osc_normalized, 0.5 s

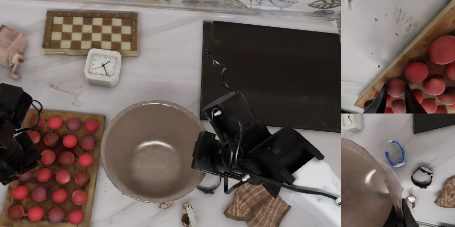R 232 -137 160, 31 26 -92, -18 -93 -32, 8. L 244 237 38, -2 0 -100, 58 -81 -1, 29. Camera -4 -7 863, 42 -9 -90, -4 -100 8

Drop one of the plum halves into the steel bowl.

[0.000, 0.000, 0.000, 0.000, 0.000, 0.000, 1.00, -0.093, -0.107, 0.534, 0.010, 0.052, 0.010, 0.45]
